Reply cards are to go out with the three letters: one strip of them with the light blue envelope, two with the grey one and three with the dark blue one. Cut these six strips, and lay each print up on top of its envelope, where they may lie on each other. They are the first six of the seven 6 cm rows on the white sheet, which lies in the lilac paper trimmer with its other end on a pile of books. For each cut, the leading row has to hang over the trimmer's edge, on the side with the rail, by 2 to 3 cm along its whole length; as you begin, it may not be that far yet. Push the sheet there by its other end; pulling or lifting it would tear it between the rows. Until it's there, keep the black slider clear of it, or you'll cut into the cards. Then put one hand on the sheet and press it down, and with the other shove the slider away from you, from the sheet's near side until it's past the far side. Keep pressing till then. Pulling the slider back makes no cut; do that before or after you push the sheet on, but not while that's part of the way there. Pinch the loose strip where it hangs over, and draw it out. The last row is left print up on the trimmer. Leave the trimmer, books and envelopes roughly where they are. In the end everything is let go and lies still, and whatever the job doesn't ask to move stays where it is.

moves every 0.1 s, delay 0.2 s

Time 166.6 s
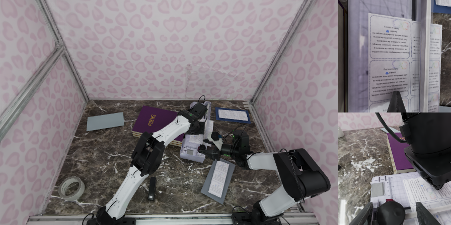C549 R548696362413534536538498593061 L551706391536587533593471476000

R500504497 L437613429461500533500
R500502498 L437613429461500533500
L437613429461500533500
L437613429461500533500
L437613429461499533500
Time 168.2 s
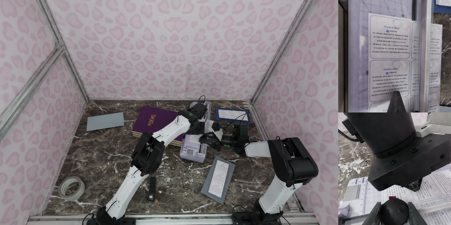C549 R553697385413534536538501592038 L551706391536587533593471476000

R517507571493499500500 L437613429461500533500
R517507570493499501500 L437613429461500533500
R515506565494499501500 L437613429461499533500
R514506562495499500500 L437613429461500533500
R510505544497499500500 L437613429461500533500
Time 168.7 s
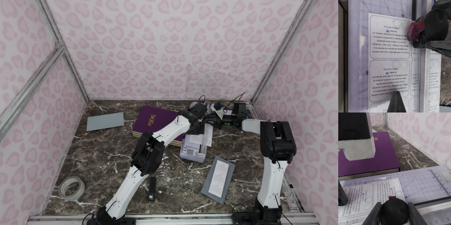C549 R561697417413534536538501592038 L551706391536587533593471476000

R506503529498499500500 L437613429461500533500
R502503510498499500523 L437613429461500533500
R500502502498499500523 L437613429461499533500
R506496495498499501513 L437613429461499533500
R511490492498498502500 L437613429461500533500
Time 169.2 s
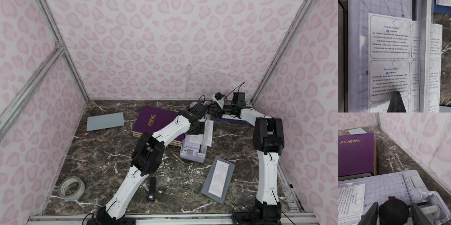C549 R563697427413535535538502592060 L551706391536587533593471476000

R519484486493499507500 L437613429461500533500
R525477481489500513500 L437613429461500533500
R529476474479503521493 L437613429461500533500
R526474469471505528493 L437613429461500533500
R521474467466506532492 L437613429461499533500
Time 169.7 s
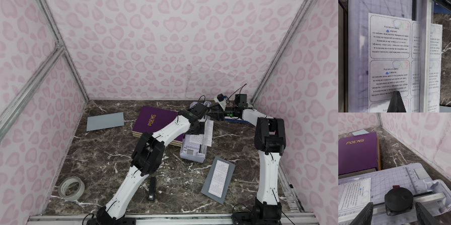C549 R569699422411533532540518590057 L551706391536587533593471476000

R517474467465506534495 L437613429461500533500
R517473467464507534494 L437613429461500533500
R518472466464507534500 L437613429461500533500
R514476466462508534500 L437613429461499533500
R509481466460509533500 L437613429461500533500
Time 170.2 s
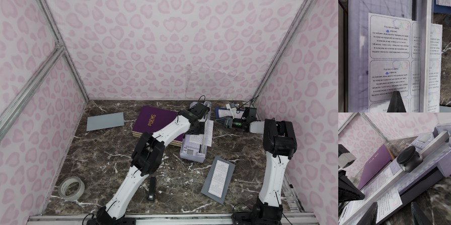C549 R576702407407514534532576557046 L551706391536587533593471476000

R497494468459508531489 L437613429461500533500
R488510470456508529489 L437613429461500533500
R479516479463506522489 L437613429461500533500
R472515490473504515495 L437613429461499533500
R474500501489501508500 L437613429461500533500
